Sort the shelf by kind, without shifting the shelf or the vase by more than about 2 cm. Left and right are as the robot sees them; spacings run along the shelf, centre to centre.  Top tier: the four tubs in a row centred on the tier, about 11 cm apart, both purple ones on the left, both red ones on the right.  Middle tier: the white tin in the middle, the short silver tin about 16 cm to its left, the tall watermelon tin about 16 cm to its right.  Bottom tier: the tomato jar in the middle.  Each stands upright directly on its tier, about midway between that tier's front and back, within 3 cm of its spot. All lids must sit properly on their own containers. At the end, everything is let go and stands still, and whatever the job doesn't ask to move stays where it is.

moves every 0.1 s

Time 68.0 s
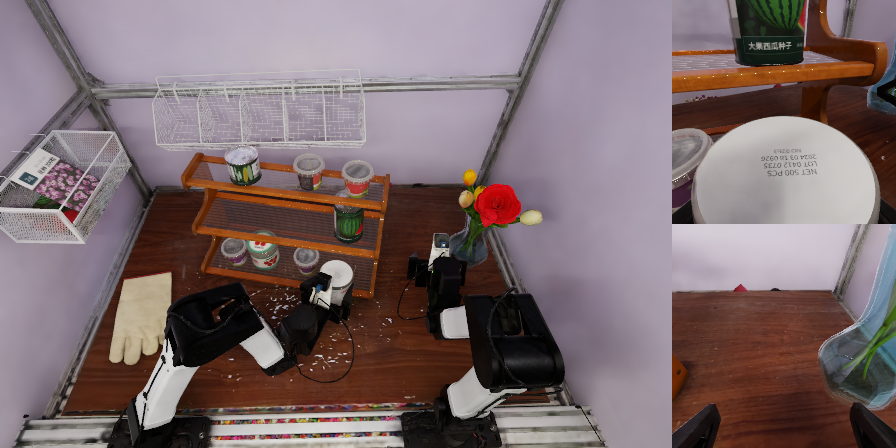C550 R564691382513533593599494488092 L500693366543509590590502457082

L482488479502496498500
L483479486502496497500
L483475492502496498500
L476462497501496500500
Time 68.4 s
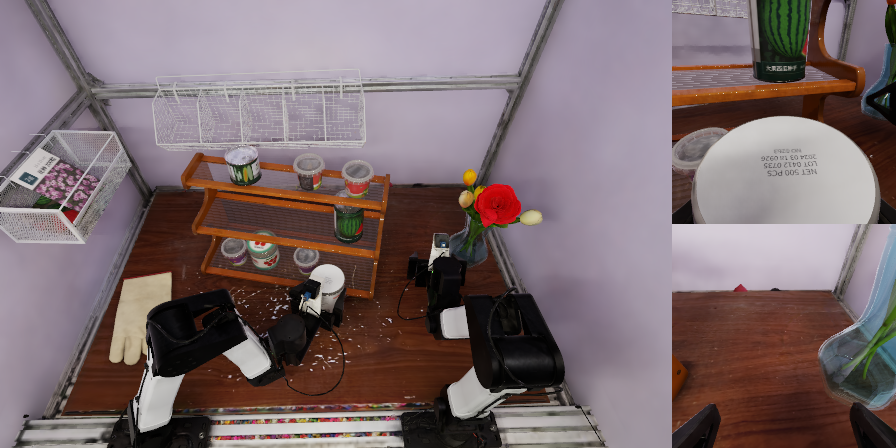C550 R564691382513533593599494488092 L494685359542505590591500458082

L473453502500496501500
L471450506499497503500
L469454510497498506500
L467464510495499509500
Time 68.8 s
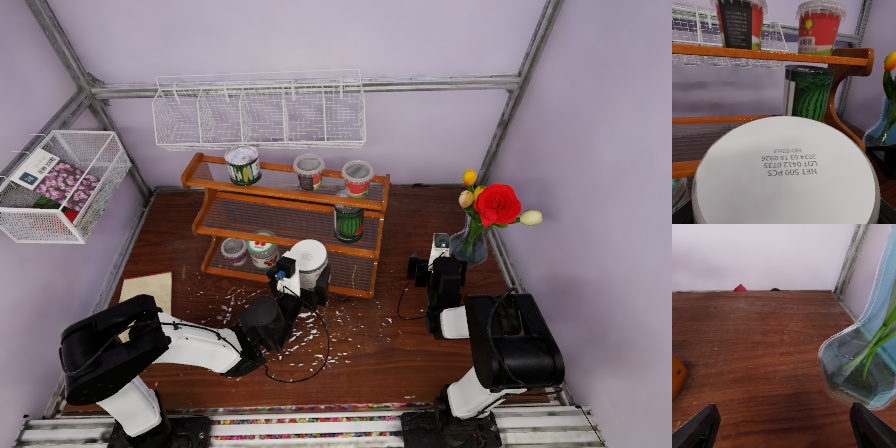C550 R564691382513533593599494488092 L484660360539497592592494461082

L468471508494500511500
L470481509493501512500
L472487512492502512500
L479498519492502511500
